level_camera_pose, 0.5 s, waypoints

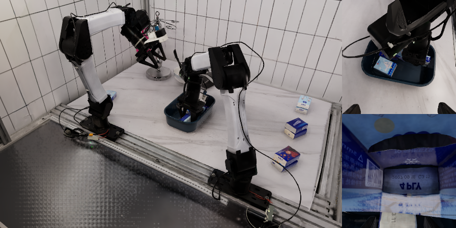R 75 676 885, -13 98 -13, 76 1 -65, 48. L -45 470 1004, 71 65 -28, -36 0 -93, 82. Camera 718, 0 59 81, 100 -1 0
R519669471487598487576501435048 L489618501571565472464500407082

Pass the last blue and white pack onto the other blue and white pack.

R518668471485598488576503436048 L489618501571565472464500407083
